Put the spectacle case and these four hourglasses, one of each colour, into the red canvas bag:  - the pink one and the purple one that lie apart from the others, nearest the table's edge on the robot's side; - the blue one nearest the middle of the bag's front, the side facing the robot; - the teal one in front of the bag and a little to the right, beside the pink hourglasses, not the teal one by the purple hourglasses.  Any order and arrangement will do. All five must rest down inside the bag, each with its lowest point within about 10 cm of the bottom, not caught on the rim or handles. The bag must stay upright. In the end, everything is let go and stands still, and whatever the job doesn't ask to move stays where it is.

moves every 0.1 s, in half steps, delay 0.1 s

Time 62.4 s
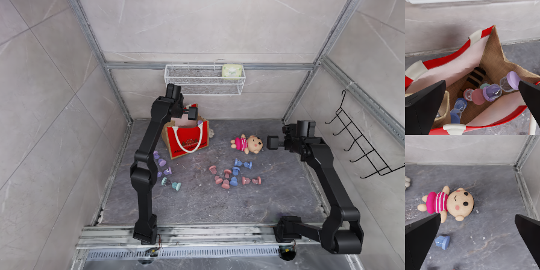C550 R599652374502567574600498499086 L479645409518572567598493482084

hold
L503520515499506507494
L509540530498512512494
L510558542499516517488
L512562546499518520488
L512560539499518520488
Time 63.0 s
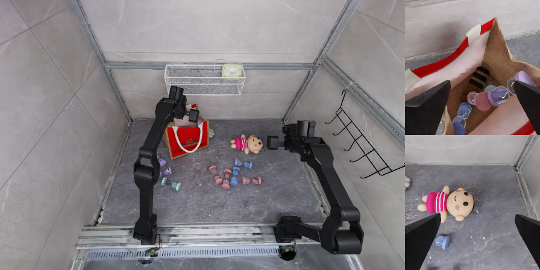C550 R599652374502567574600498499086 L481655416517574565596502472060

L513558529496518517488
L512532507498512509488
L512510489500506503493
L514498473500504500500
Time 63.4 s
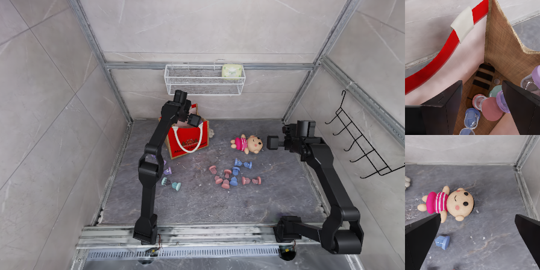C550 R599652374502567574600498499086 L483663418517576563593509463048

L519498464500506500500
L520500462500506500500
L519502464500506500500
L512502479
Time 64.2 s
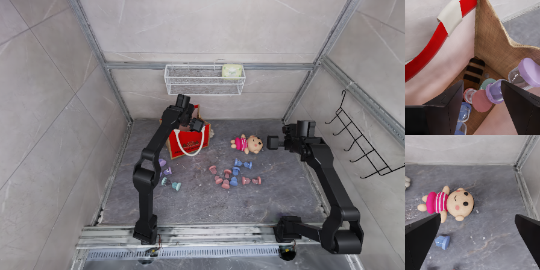C550 R599652374502567574600498499086 L487661410520576562591509460043

L507502485497504500500
L514504473
L519504467500506500500
L517506467500506500500
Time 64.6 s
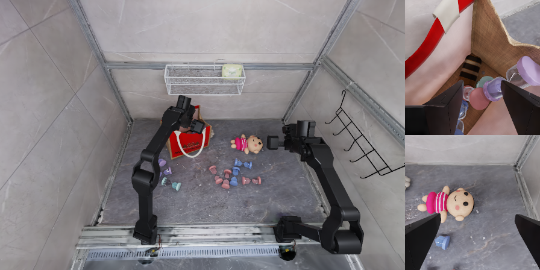C550 R599652374502567574600498499086 L489662407521576561590509457043

L510502482
L502502494
hold
hold
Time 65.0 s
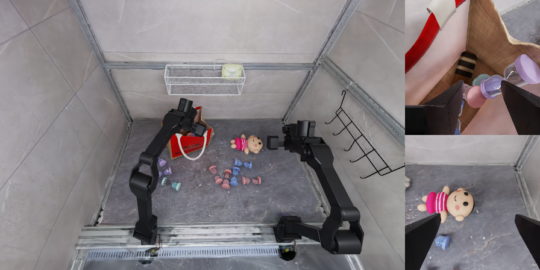C550 R599652374502567574600498499086 L491662403523576561589509456043

hold
hold
hold
hold
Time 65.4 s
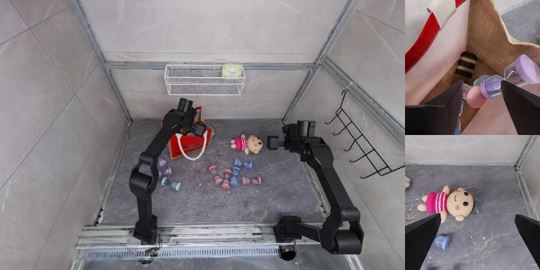C550 R599652374502567574600498499086 L491662403523576561589509456043

hold
L514498496497502497500
L523498493495504496500
L523496493495504496500
L526498493495504493500
L528498491494504492500
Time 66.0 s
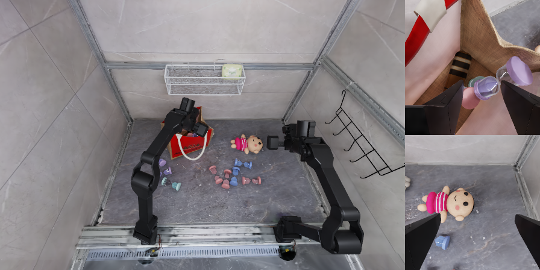C550 R599652374502567574600498499086 L494662402526577558588505454043

L525498492494504495500
L525500497494500495500
L527504504494496492500
L525506505494498492500
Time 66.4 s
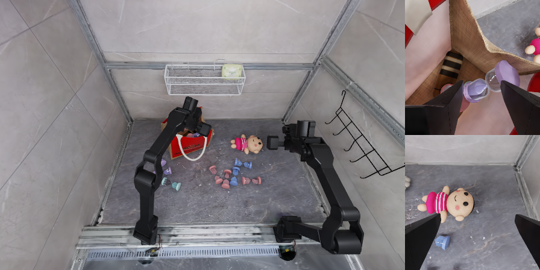C550 R599652374502567574600498499086 L500662402529579554589499454043

L522504505495498493500
L526504506492498494500
L523506503494498495500
L513510503492492494500
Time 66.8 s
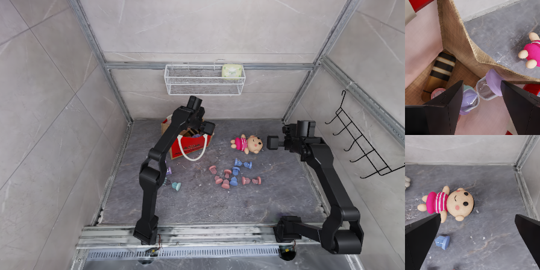C550 R599652374502567574600498499086 L504663402531580551589493456043

L505514507491488495500
L500516510488484496500
L501518508488486496500
L489510504495488503500
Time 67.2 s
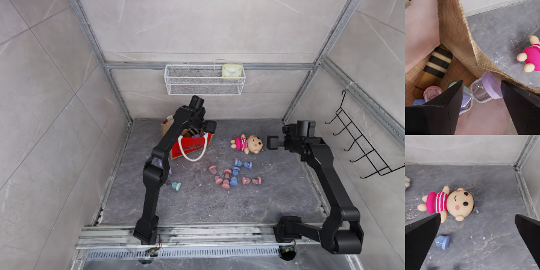C550 R599652374502567574600498499086 L505666404530582548593487464043

L477504499498490512500
L476500498500492516500
L480498496500492513500
L483498496499492507500
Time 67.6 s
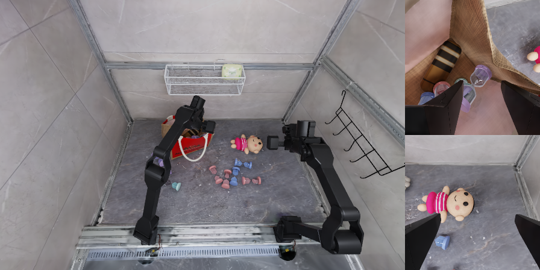C550 R599652374502567574600498499086 L501666403521584549595494470043

L483500496497492500500
L484502495496492499500
L484500495496492499500
L485500496497492500500
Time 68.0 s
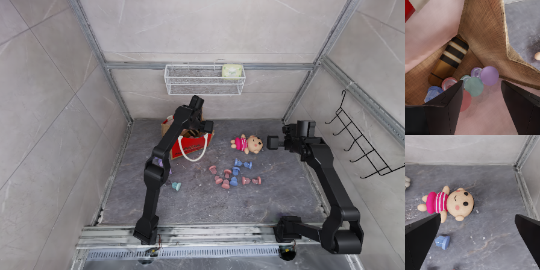C550 R599652374502567574600498499086 L498666402517586548597495475043

L490500497497492500500
L493500497497494500500
L493498497
L491498498500500503500
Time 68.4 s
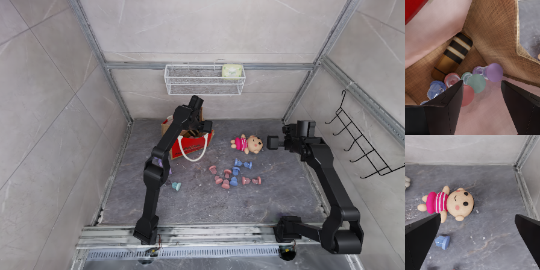C550 R599652374502567574600498499086 L496666402515587548598495479043

L490498497
L490498497499500504500
L490500497
L491498498
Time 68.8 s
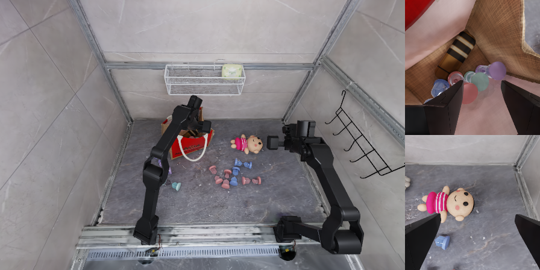C550 R599652374502567574600498499086 L494666401513587547598497479043

L491498498500498503500
L490498497
L490498497499500504500
L491498498
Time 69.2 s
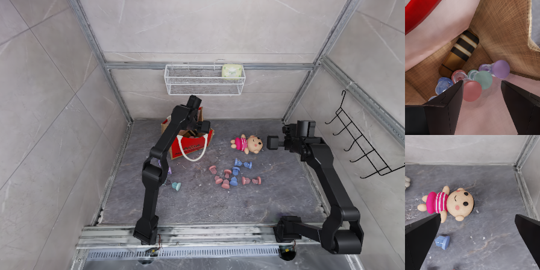C550 R599652374502567574600498499086 L493666401511587547598498480043

L494498498
hold
hold
hold
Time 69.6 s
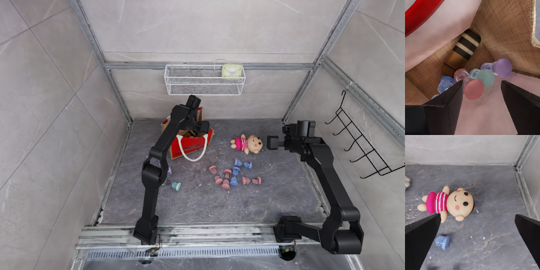C550 R599652374502567574600498499086 L492666400511588547598499479043

hold
L497496510507506501500
L495492519512512502500
L491490524517520501500
L491486524520522504500
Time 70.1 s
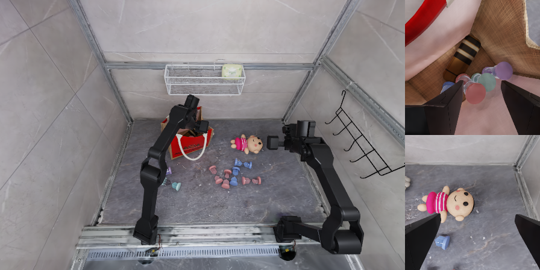C550 R599652374502567574600498499086 L491664403514584552596501472043

L487484526525524505500
L485484524526526506500
L482490529517514504500
L481498533506500502500
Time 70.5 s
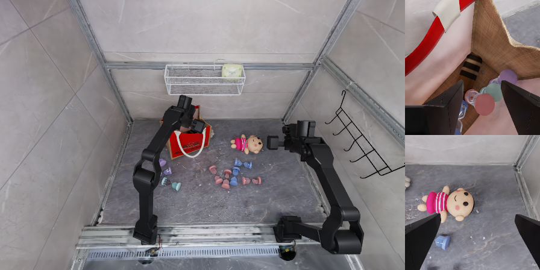C550 R599652374502567574600498499086 L488661409521575562590509458043

L485500531
L486500527498496499500
L490502522498496499500
L490502518
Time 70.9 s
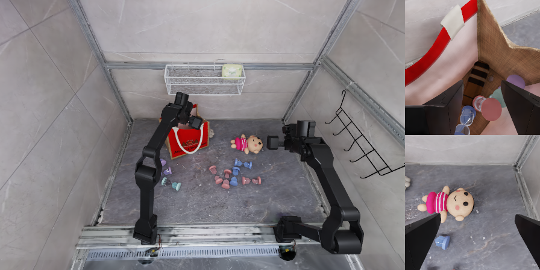C550 R599652374502567574600498499086 L484662415519576563592509462043

L492502519500496500500
L490500522
L493496515
L496496505
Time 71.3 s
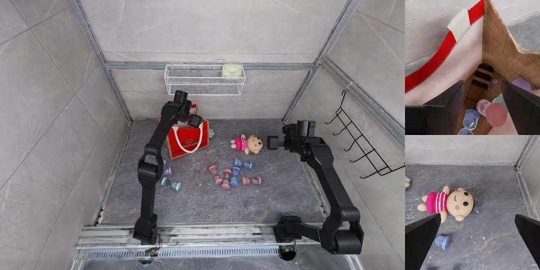C550 R599652374502567574600498499086 L482662419517576562593509464043

L503496500
hold
hold
L495476493504496498500
L489454486507494495500
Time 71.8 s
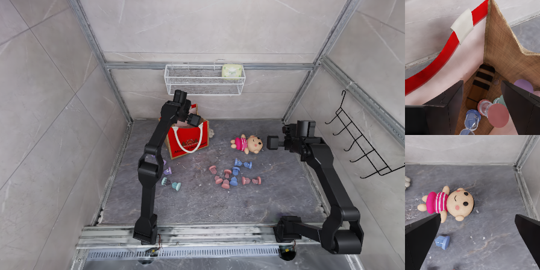C550 R599652374502567574600498499086 L482662418517576563593509464043

L485434467507494495500
L485426452505496494500
L488438454504498495500
L493452464504498495500
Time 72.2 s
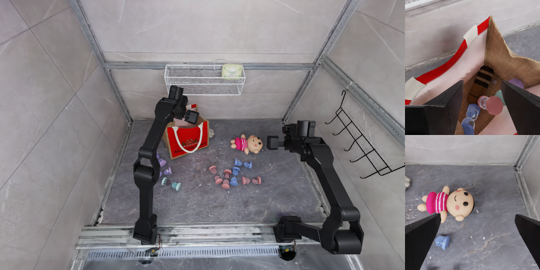C550 R599652374502567574600498499086 L479647411518572567594507468043

L497478482
L498494493
hold
hold
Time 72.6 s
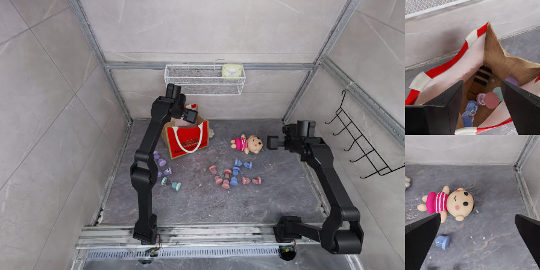C550 R599652374502567574600498499086 L479645409518572567595506468043

hold
hold
L500498500500500500540
L503500500500500500540
L500500500500500500527
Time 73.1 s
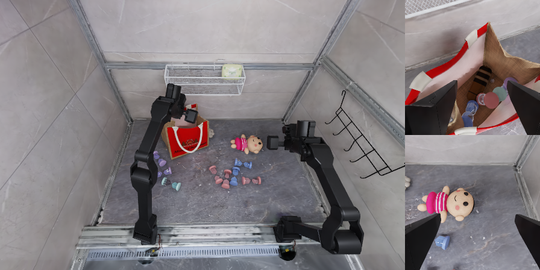C550 R599652374502567574600498499086 L479645409518572567595506468078

L500500500500500500505
hold
hold
hold
